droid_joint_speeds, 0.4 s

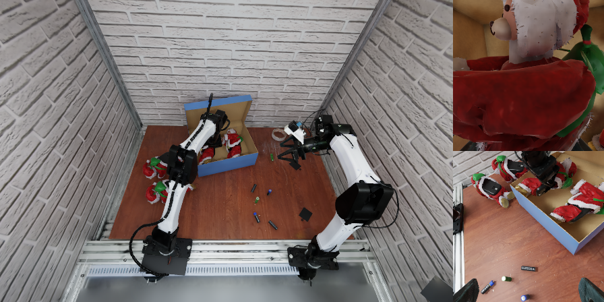R joints 3 103 102 -76 -56 -56, 359 -148 277, 9 83 -55, 92 -28 -26, 92. L joints -19 135 130 -76 -16 -31, 481 190 114, 22 21 -95, 26 -95 -15, 69. Camera -135 83 886, 61 1 -79, 7 -100 4

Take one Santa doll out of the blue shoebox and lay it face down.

[0.14, -0.12, -0.17, 0.26, 0.06, 0.26, 0.01, -0.04, -0.24, -0.15, 0.15, -0.07, 0.07, 0.39]
